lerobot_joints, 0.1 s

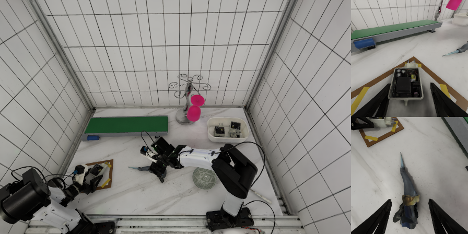R joints 48 98 57 -16 -9 -12, 259 22 77, 26 52 -82, 89 -45 0, 73. L joints 45 96 13 24 64 55, 260 342 28, 79 -50 -37, -53 -85 1, 77. Camera -135 -68 860, 67 -4 -74, -9 -100 -2
{"right_j1.pos": 47.7, "right_j2.pos": 97.8, "right_j3.pos": 57.5, "right_j4.pos": -16.1, "right_j5.pos": -9.0, "right_j6.pos": -12.0, "right_grip.pos": 78, "left_j1.pos": 44.6, "left_j2.pos": 95.5, "left_j3.pos": 13.2, "left_j4.pos": 23.8, "left_j5.pos": 63.9, "left_j6.pos": 55.3, "left_grip.pos": 82}

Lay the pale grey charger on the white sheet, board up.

{"right_j1.pos": 47.7, "right_j2.pos": 97.8, "right_j3.pos": 57.5, "right_j4.pos": -16.1, "right_j5.pos": -9.0, "right_j6.pos": -12.0, "right_grip.pos": 77, "left_j1.pos": 44.5, "left_j2.pos": 95.3, "left_j3.pos": 13.5, "left_j4.pos": 22.6, "left_j5.pos": 64.0, "left_j6.pos": 55.5, "left_grip.pos": 83}
